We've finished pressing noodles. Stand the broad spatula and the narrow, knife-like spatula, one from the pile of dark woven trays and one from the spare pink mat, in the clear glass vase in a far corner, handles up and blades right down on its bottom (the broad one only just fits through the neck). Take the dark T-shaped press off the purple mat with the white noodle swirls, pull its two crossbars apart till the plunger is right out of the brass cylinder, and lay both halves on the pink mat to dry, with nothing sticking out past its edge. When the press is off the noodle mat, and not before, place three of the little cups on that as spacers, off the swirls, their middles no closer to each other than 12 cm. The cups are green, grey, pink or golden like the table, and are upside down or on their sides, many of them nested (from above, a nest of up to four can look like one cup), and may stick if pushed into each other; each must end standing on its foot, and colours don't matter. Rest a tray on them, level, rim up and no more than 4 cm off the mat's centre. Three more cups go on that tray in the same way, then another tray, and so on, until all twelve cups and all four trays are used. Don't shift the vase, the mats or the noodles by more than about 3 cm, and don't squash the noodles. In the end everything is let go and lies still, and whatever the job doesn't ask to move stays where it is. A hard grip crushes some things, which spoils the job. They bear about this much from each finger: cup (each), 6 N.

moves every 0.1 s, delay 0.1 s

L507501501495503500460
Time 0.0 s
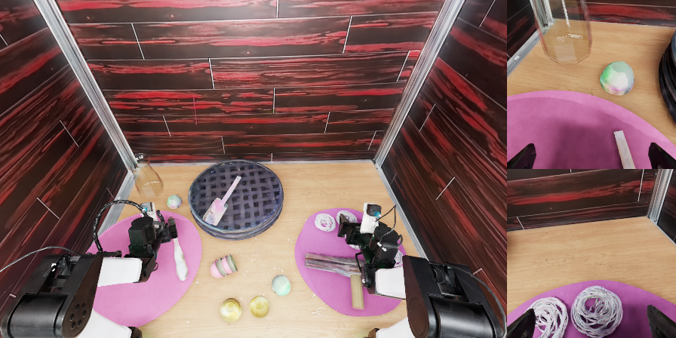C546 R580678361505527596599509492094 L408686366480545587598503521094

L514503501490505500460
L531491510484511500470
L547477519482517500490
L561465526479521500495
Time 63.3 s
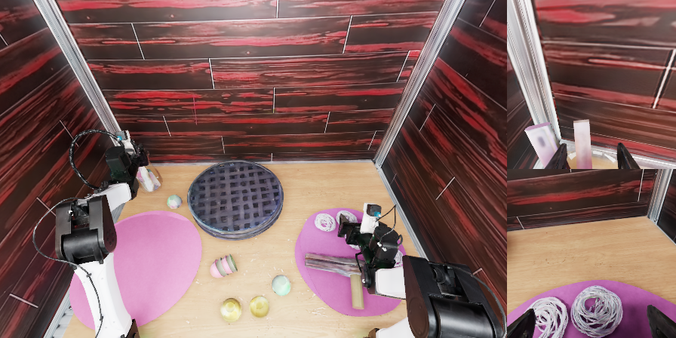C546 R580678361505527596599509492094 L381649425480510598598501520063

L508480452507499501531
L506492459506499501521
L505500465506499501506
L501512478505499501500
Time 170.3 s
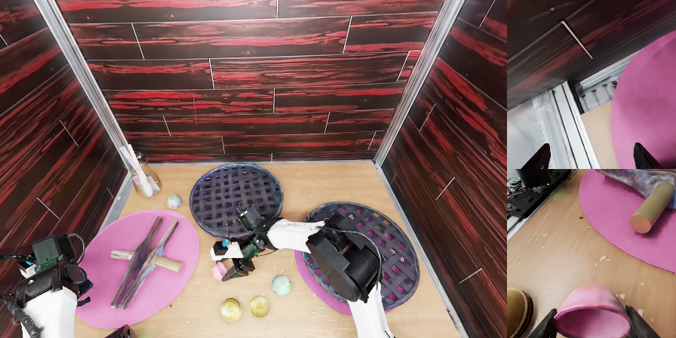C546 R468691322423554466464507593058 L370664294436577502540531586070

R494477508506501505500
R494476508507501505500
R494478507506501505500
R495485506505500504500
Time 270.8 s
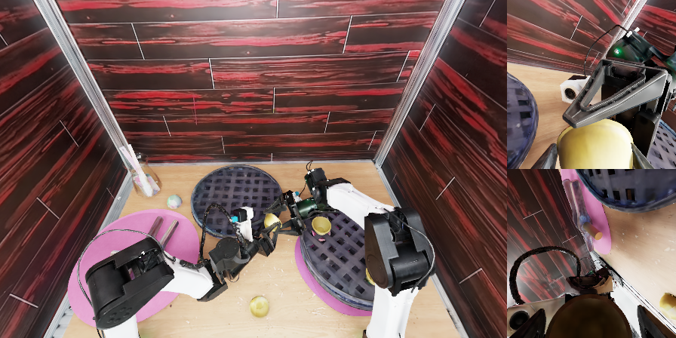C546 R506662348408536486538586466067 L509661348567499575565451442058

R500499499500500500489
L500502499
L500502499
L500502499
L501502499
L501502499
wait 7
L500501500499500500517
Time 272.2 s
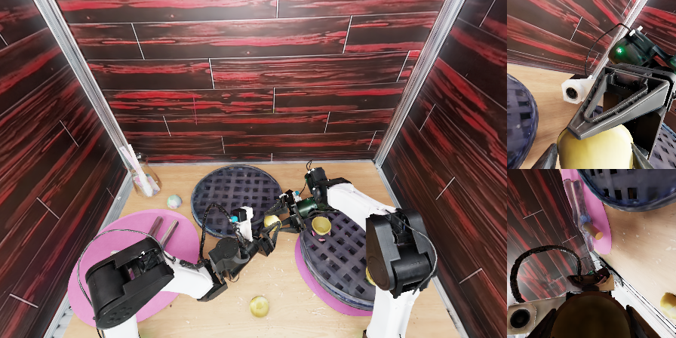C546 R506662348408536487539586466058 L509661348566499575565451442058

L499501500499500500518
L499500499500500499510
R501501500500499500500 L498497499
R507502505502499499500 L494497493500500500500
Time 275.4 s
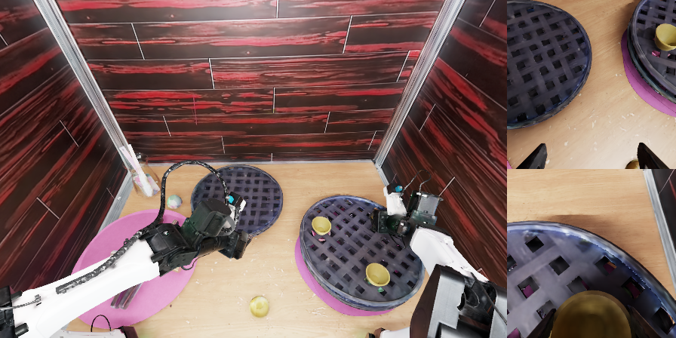C546 R599675358503571570600503492058 L485653335546571554582490443076

R512503504501504497500
R508501503501503497500
R505499502
R502500501500501500524
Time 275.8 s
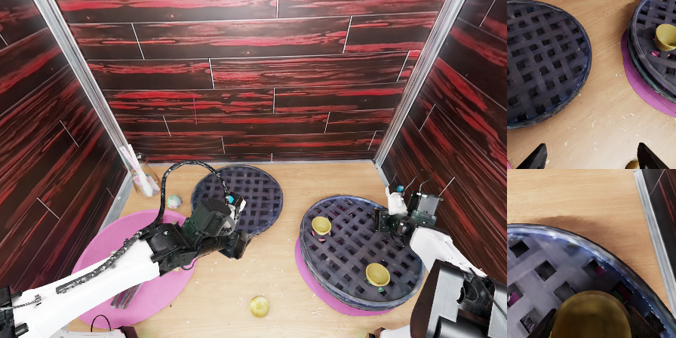C546 R602676359508571570599499489058 L485653335546571554582490444076

R500501499500500501524
R499501499499500501514
hold
hold
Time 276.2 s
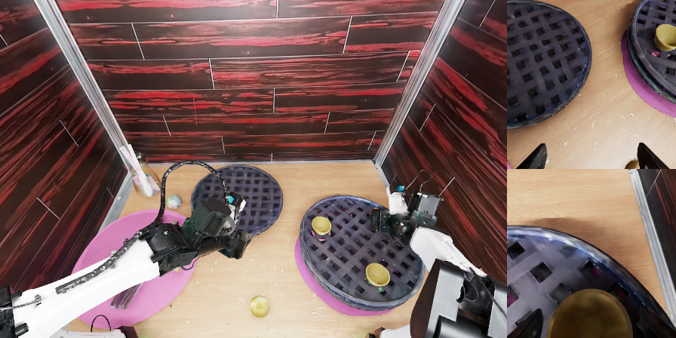C546 R602676359508571570599499489082 L485653335546570554582490444076

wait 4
R498498498 L494503504499499501500
R498494497499499501500 L488506508498498503500
R498484496 L472513520496494506500
R498473496499498500500 L459520530493491509500
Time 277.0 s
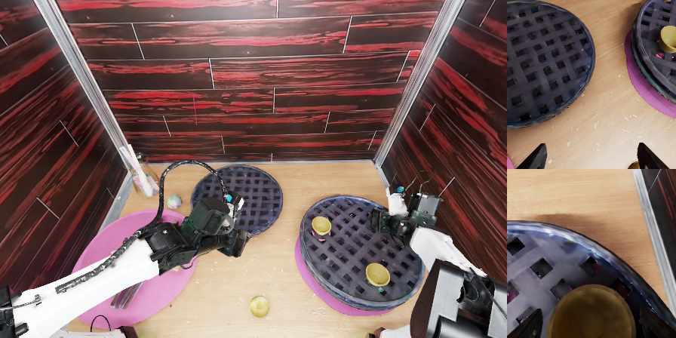C546 R601677358507573568599501489082 L482653338543571556584491447076

R491461496499493497460 L448528539489488512500
R483455494499488495460 L443536542485488513500
R461457492496476491477 L441539541483489513500
R441463491492466488500 L440540539482489511500
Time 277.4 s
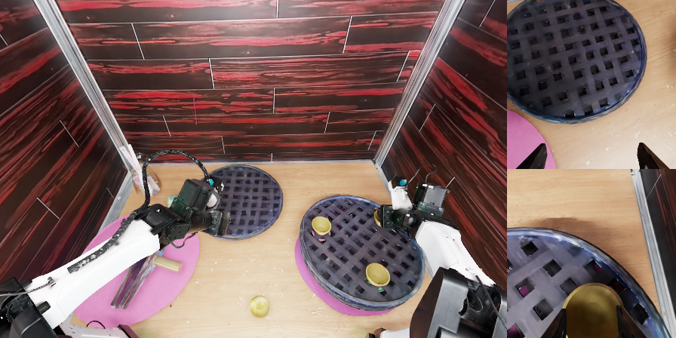C546 R599666358506574567600496496042 L463659355523579557594497466076

R421472491489455485500 L441538538481491509500
R414480489488450483500 L442538537480491507500
R412490486488447482500 L442538536478492505500
R414499485488445481500 L443539534477493504500
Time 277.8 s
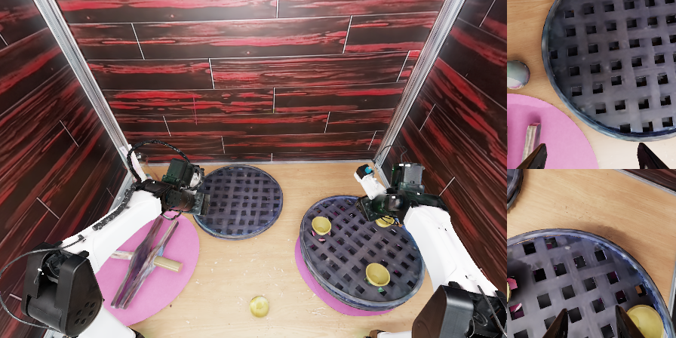C546 R572656359485580559588483544041 L442667373508587548599501483076

R416507484488444480500 L443540531476494502500
R418508484489443480500 L443541529476495501500
R419505486492443481500 L447539525477496499500
R420502488494443482500 L452536523479497498500
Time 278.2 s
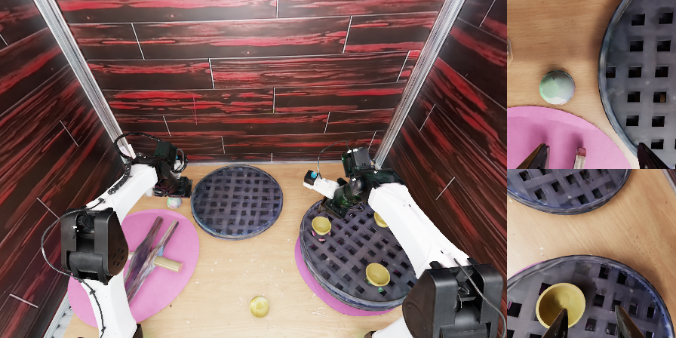C546 R542657359471589536544478587041 L422674391500594535600502495076

R424510489496447484500 L467529513482498497500
R429519490497451486500 L479524505485500497500
R440539489497457487500 L494521492487502496500
R447553491497461488500 L502520486488503496500
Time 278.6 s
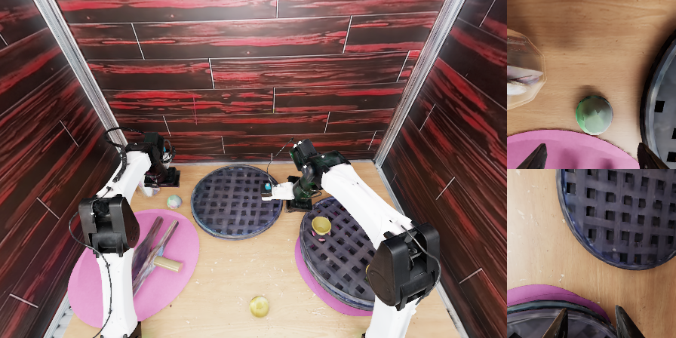C546 R516662359469593518491478597041 L412677400498595530600503499076

R456560491497467490500 L504521483489502496500
R459559494498471492500 L503520486491502497500
R469542498500479495500 L503520489492502497500
R476526501502485498500 L502520489492502497500
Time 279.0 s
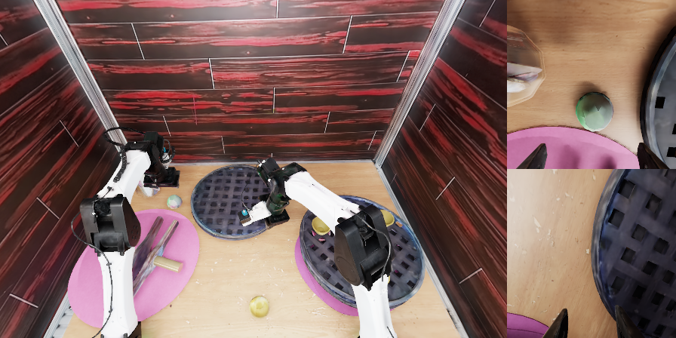C546 R502683356475597502461488591041 L412677399499596527600502498076

R487509502502491499500 L502519490492501497500
R494500502502494500500 L501517491493501498500
R497499501501496500500 L500511494496500499500
L500503497
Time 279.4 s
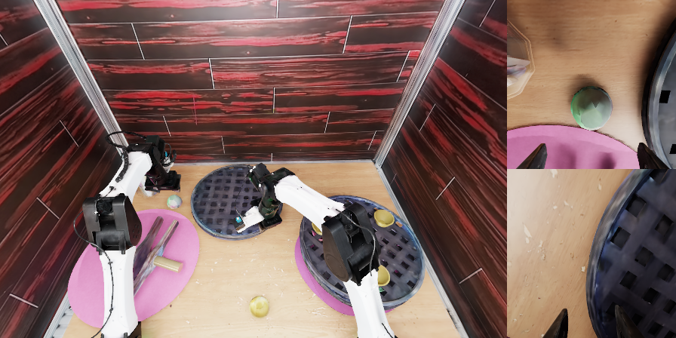C546 R499685357474597503455486588041 L412682396501598520600499497076

R499501498
R499501498 L500495502
R499501498 L499495503
R500502497 L499495503
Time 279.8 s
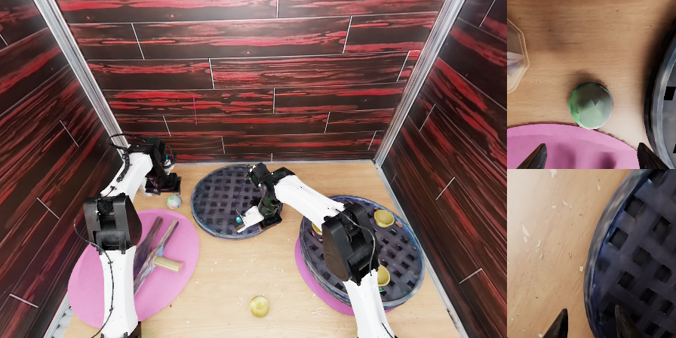C546 R499685358474597503454485587041 L413683395501598519600499497076

R501502496 L500495502
R501501497 L500495502
R501500498 L500495502
L500495502
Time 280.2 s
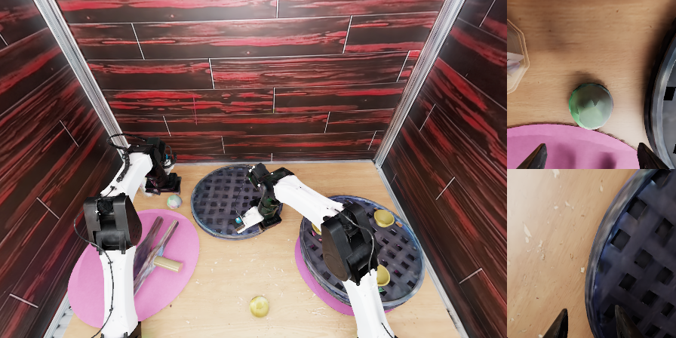C546 R499685357475597502453486587041 L413683396501598519600499497076

L499496502
L500496501
L500496501
L500496500
L500496500
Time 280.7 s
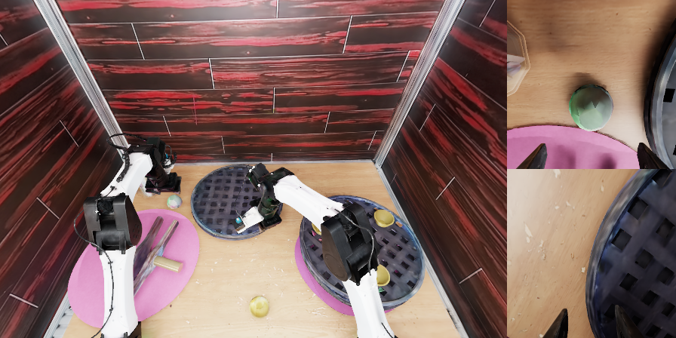C546 R499685357475597502453486587041 L412683396501598520600499497076

L500496500
L500497500
L500498500
hold
hold
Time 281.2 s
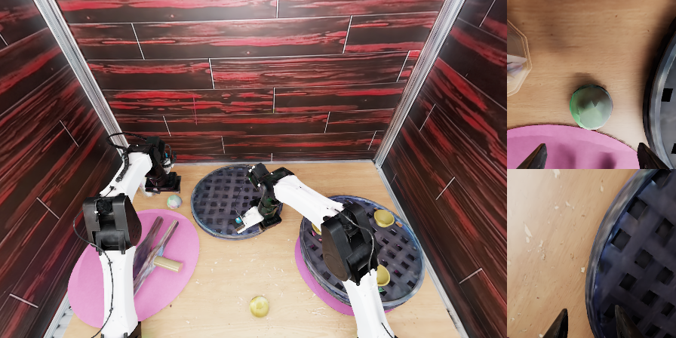C546 R499685357475597502453486587041 L412682396501598521600499497076

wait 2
R499504501501500500493
R498507503501500500493
R499516504
R499523505
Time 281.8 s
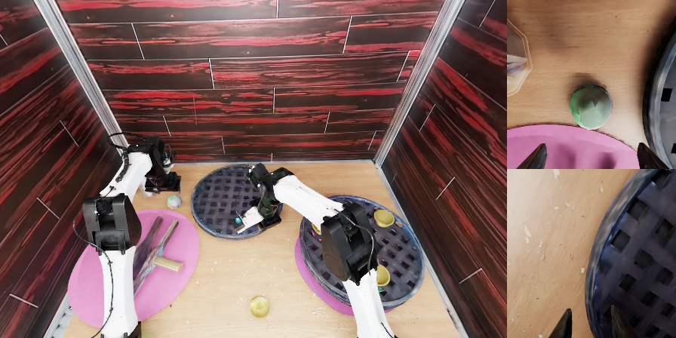C546 R498686358475597502453486587034 L412682396501598521600499497076

R500527503
R501528501
R502524501
R501520502
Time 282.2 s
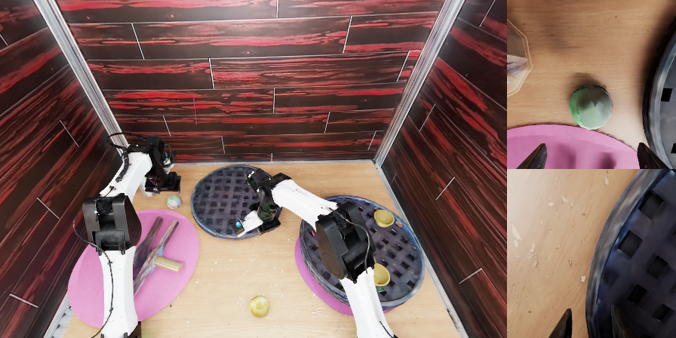C546 R499693358475597501453487587034 L412682396501598521600499497076

R501515502
R501512501
R502509500
R502507500
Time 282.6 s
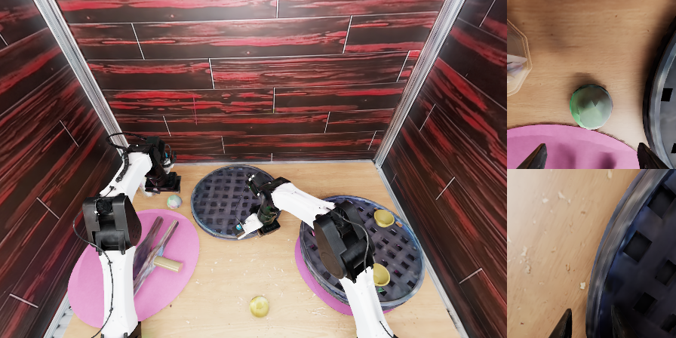C546 R498696358475597502453485587034 L412682396501598521600499497076

R502506499
R502505499
R503505499
R502504499
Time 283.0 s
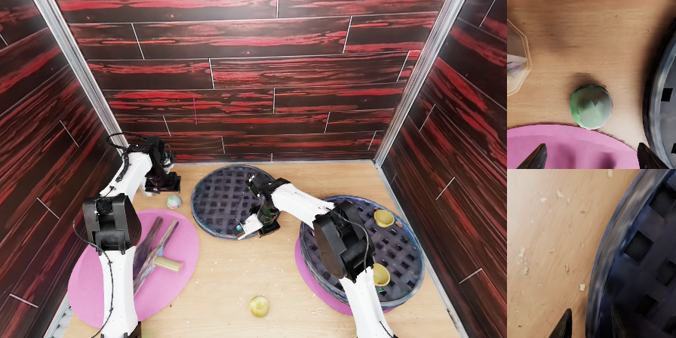C546 R498697358475597502453485587034 L412682396501598521600499497076

R502502500
R502503500
R502502500
R502502500500501499466
R502502500500501499466
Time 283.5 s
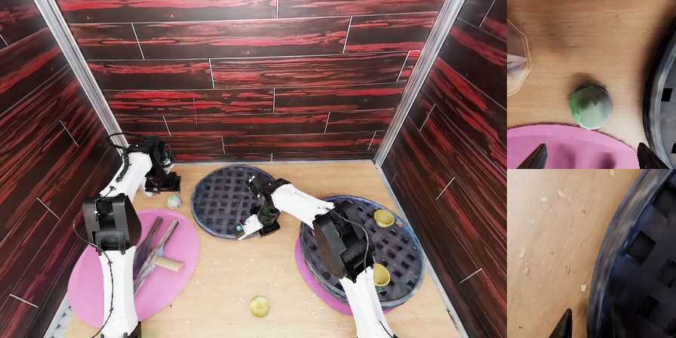C546 R498696359473596504453483587016 L412682396501598521600499497076

R504503496498501498485
R505502496498500498485
R505502495497500498485
R505501495498501498490
R505499495497501498490
R505496495497501498490
R505489494497500498490
R506483494497500497490
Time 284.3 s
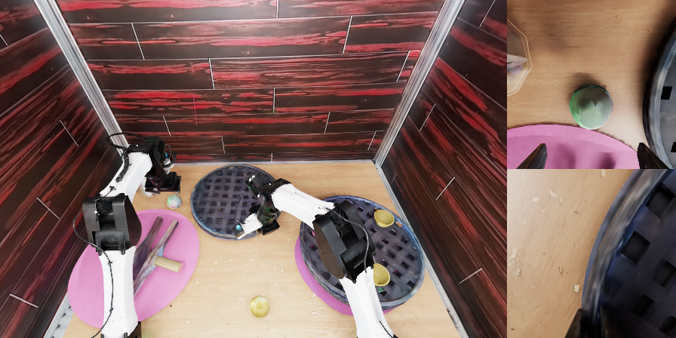C546 R498696359474596504453483587016 L412682396501598521600499497076

R505475494497501498490
R504469496
R502470499
R500472502501501501490
